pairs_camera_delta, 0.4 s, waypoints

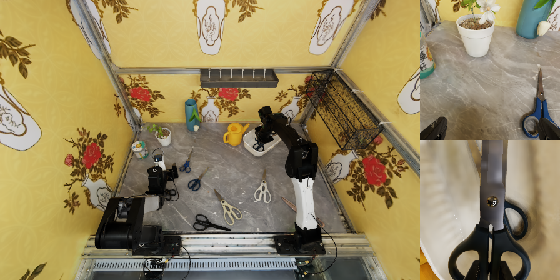R 295 0 1030, -1 40 92, 37 85 -36, 16. L -233 135 916, -4 -46 89, 100 -10 0, 87. Camera 888, -1 -63 -77

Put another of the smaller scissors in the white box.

R: position x=-1 y=+16 z=+34 rotation rx=-0.6 ry=+0.1 rz=+0.3 grip=-16 | L: position x=+0 y=+0 z=+0
